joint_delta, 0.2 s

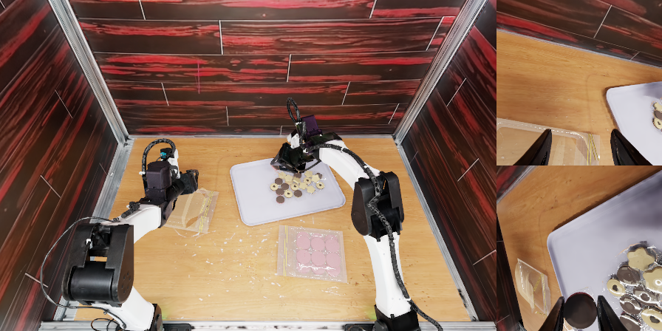R joints 17 135 117 -42 -28 38, 515 -49 103, 27 58 -77, -12 -77 -62, 29. L joints -3 92 46 18 10 -16, 448 248 136, 84 -23 -49, -7 -94 32, 55. Camera -126 52 899, 63 0 -78, 0 -100 0

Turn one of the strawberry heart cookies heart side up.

R438512460566261748497 L416621577672493382499
